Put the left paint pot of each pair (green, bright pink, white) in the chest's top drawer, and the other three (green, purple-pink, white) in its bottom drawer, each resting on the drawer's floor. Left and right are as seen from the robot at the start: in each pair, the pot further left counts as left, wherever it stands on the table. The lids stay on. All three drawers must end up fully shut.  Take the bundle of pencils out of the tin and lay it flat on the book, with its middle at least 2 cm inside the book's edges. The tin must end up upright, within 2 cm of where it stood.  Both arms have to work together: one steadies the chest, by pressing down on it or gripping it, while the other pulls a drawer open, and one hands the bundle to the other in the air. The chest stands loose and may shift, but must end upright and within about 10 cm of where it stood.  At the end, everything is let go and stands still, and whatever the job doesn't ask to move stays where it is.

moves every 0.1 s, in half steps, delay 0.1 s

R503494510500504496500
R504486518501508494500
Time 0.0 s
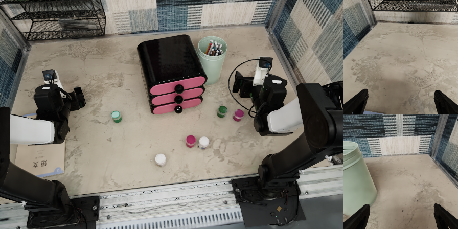C560 R572655384498522597600502502092 L405662369468542585595508532092

R509466539499514488500
R512450551498520482500
R513422561496530474500
R515406560493536469500
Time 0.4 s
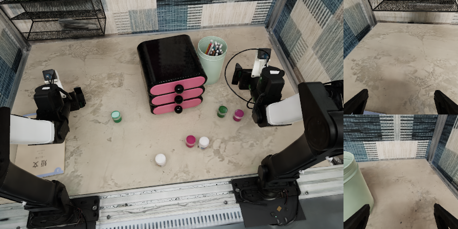C560 R572647392505520598600496496092 L405662369468542585595508532092

R502398550486536471492
R495400538480532474492
R472420518472520481490
R455436504465510487494
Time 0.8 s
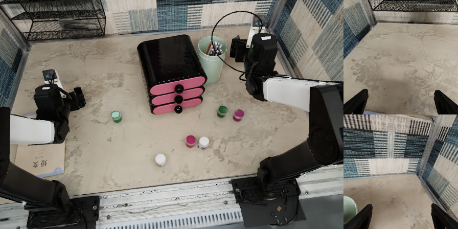C560 R568626403518519596598486484082 L405662369468542585595508532092

R437468486456500494493
R424488477450492500500
R421510461445488507495
R422526451441486511500
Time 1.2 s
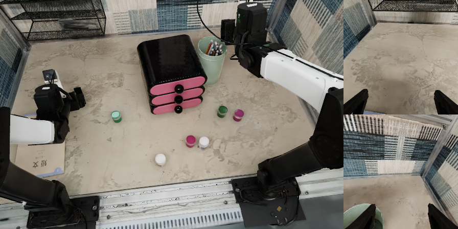C560 R554615403513534593598484492074 L405662369468542585595508532092

R431544444438486515500
R435554438438488515500
R447560439444490515500
R455558444451494514500
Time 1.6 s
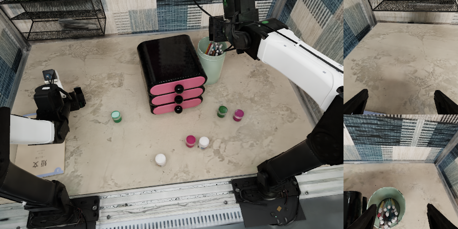C560 R544616397504553585599489502073 L405662369468542585595508532092

R473558464463498511500
R485552483475500506500
R493538491486500505500
R497522494494500503500
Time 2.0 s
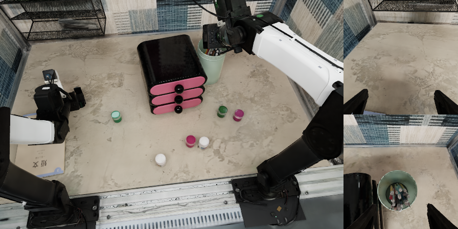C560 R540623393500566575600494505073 L405662369468542585595508532092

R499514494
R501514494
R500508496
R500508496
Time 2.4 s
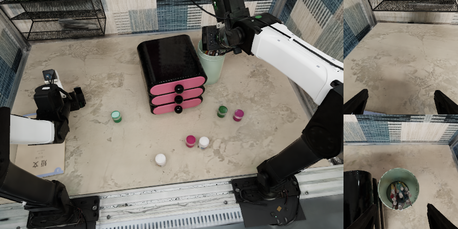C560 R540625393499567574600495506073 L405662369468542585595508532092

R500504498
hold
hold
hold
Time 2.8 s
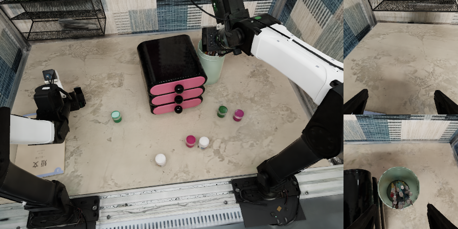C560 R540626392499568573600496505073 L405662369468542585595508532092

R500506502500502502500 L507492507502506500500
R499512506 L513484513504510498500
R499526510499506506500 L528464527510522499500
R497538514499508508500 L539446538514532499500
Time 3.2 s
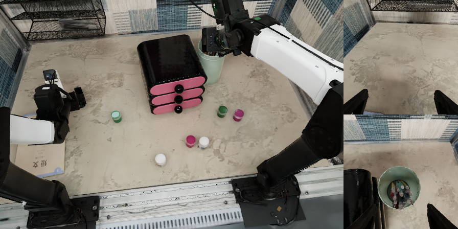C560 R540626392499568573600497505073 L405662370470542586595507530092

R496544518499508510500 L558412551524546500500
R496546522501508510500 L573386561532558501500
R498538524501508510500 L590364554538570503500
R498532524503510510500 L600354545539578507500
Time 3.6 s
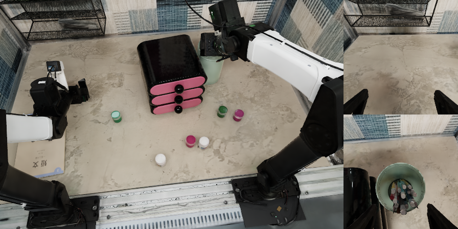C560 R539634393499569573600501501073 L415651377494532595600503505092

R498524522503508508500 L615350522543586512500
R498524518501506506500 L622348505545592516500
R501516514502504504500 L628364477543596518494
R501510512 L632374459540598520494
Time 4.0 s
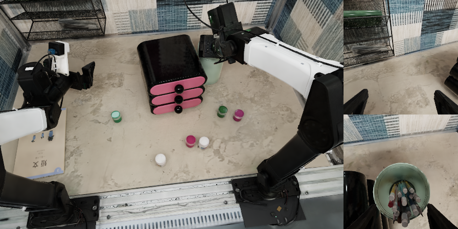C560 R539637395498568573600505498073 L431630381533513594594510466090

R501508508500502502489 L624400441536592519500
R501508508500502500489 L614418432532586519500
R501510506498502500484 L596440430525574516500
R503510506498502498490 L580450435521566512500
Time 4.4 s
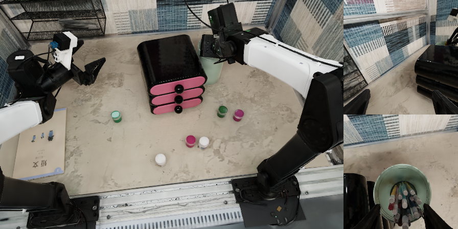C560 R539637396498567574600506497057 L447619374567504574572523434087

R503510506498502498474 L561458445517550510500
R502504504500500500479 L546466456515540507500
R500500502500500500460 L529472470512526505500
R500500502500500500460 L518474481510516503500
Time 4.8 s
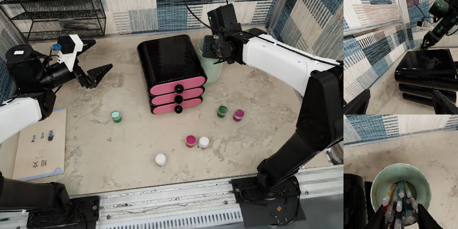C560 R539638396499568573600506497045 L453616368580503560557529423087

R500486500500500500460 L511476489508508503500
R500474496 L509476493508506503500
R501448492 L506476495508504501500
R501426488 L506476495508504501500
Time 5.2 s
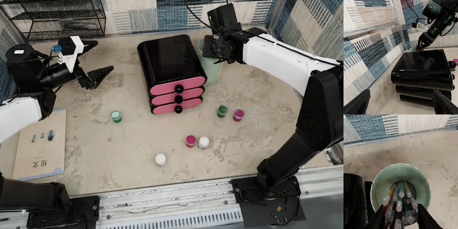C560 R539637396499569572600505496045 L455616366582503557554530421087

R501404486 L504478496506504501500
R502396482 L502484498
R504394476 L502492500
R506394474 L500502500
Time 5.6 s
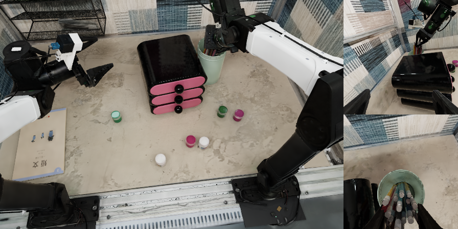C560 R539628396499569572600505496045 L455612366583501556552533421087

R507394470 L500506500
R505394468 L500504500
R505400468 L500504500
R503406468 L500504500
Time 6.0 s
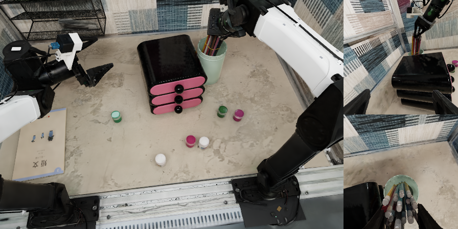C560 R540613395499568573600506496045 L455612366583501555552533421087

R504420472
R504432478
R504442482
R503444484
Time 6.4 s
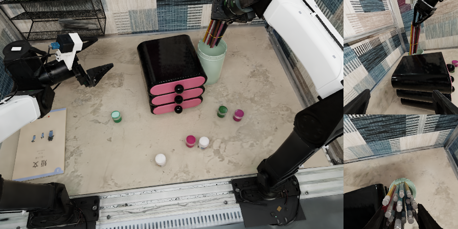C560 R540599393498567574600507496045 L455613366583501555552532421087

R489442485500498500490
R477440484502494502490
R437446484505482510490
R407450484508474519490
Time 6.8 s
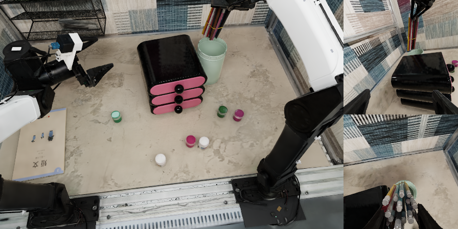C560 R536591393495566575600509499045 L455613366583501555552532421087

R377462479508464525490
R363466478508460529490
R356470473507458531490
R352470471507458533490
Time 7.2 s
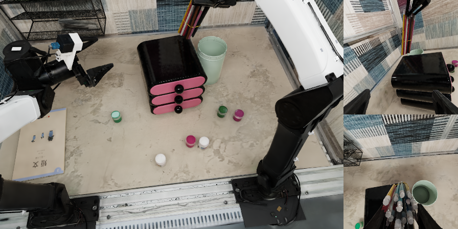C560 R518590390475565571597518517045 L455613366583501555552532421087

R355478463505458533490
R355486459501456530490
R365502454498458524490
R370516450494458520490
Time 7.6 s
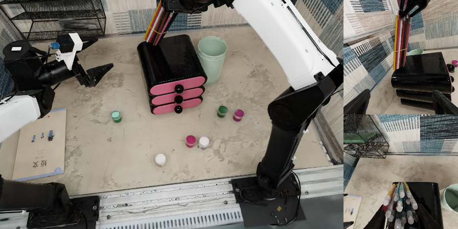C560 R499591385456563564590528534044 L455613366583501555552532421087

R390522450493464515490
R406518454493468513490
R429518460493474509490
R444504469497480510490
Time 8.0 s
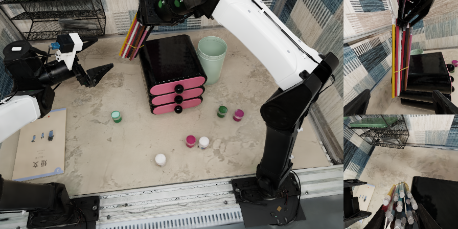C560 R484597378444564552582534546044 L455613366583501555552532421087

R464490479501488510490
R475480488503492510490
R481478490503494508490
R485480493503494506490
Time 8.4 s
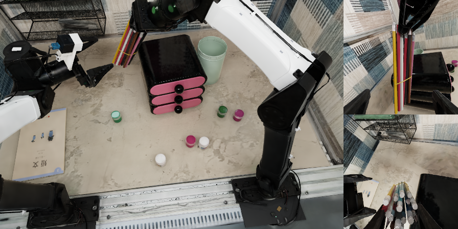C560 R480599376441565548579536549044 L455613366583501555552532421087

R485478493503494506490
R487474491505494508490
R491472491505496508490
R493478491505496506490
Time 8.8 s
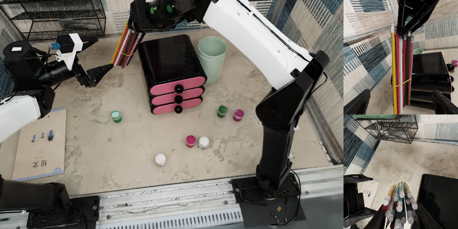C560 R479599376439565546578537550044 L455613366583501555552532421087

R499480494504498504490
R502482496
R504484498
R504486498
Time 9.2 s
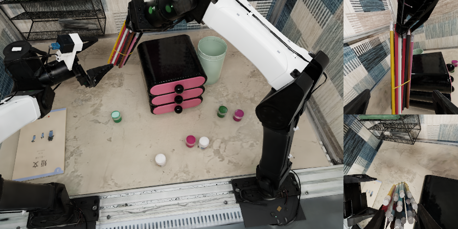C560 R478598376438564546577538551044 L455613366583501555552532421087

R504488498
R504490498
R504492498
R504494498
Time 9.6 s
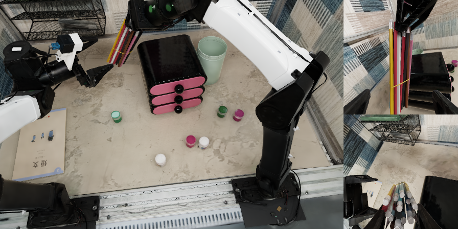C560 R478597376438563547577538551044 L455613366583501555552532421087

R504498498
hold
hold
R500506500
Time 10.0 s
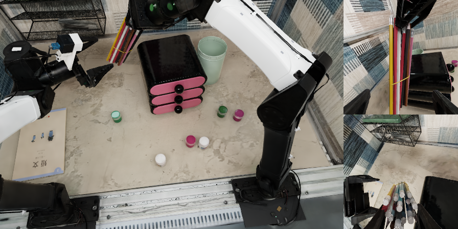C560 R478596375437562547577538551044 L455613366583501555552532421087

R500506502
R500506500
R500506500
R500506502
R500506500
R500506500 L506500505
R500506500 L513500509
R500506500 L525496518
R500506500 L532494529
R500506500 L541490542
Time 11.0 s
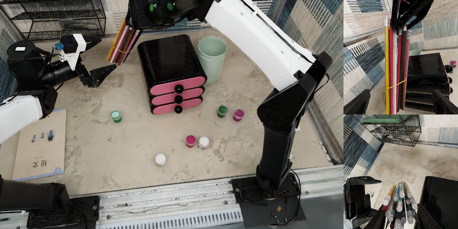C560 R478596375437562547577538551044 L459613366584501554551532420087

R500506500 L548484552
R500504502 L547486554502494500500
L544490552500492500500
L534496547500492500500
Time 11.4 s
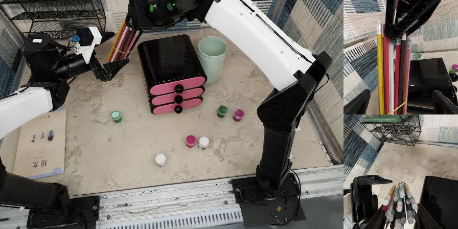C560 R478597375438562547577538551044 L469612371585501553550532419087

L526496544500492500500
L519496540502494500500
L515494533
L510494525502496500484
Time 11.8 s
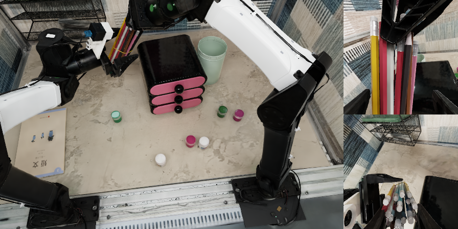C560 R478597375438563547577538551044 L473612375584502554551532420087

L504492520502496500484
L500492518502498500492
L501494516
L501494516502498500490
